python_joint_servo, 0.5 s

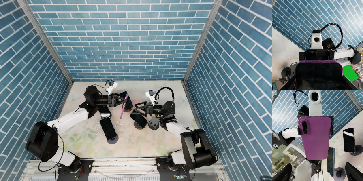R joints 12 79 32 64 -72 61, 261 -86 268, 9 99 8, 71 -1 -71, 93. L joints -26 89 59 32 63 -46, 294 -15 308, -1 -100 0, -72 0 70, 71. Camera -124 -76 884, 65 -1 -76, -2 -100 -1
right.servo_j([0.214, 1.376, 0.550, 1.112, -1.264, 1.066])
right.gripper.move(0.093)
left.servo_j([-0.460, 1.554, 1.021, 0.561, 1.108, -0.804])
left.gripper.move(0.071)

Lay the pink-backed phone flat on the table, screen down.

right.servo_j([0.214, 1.375, 0.550, 1.110, -1.264, 1.064])
left.servo_j([-0.462, 1.559, 1.023, 0.553, 1.104, -0.801])
left.gripper.move(0.061)
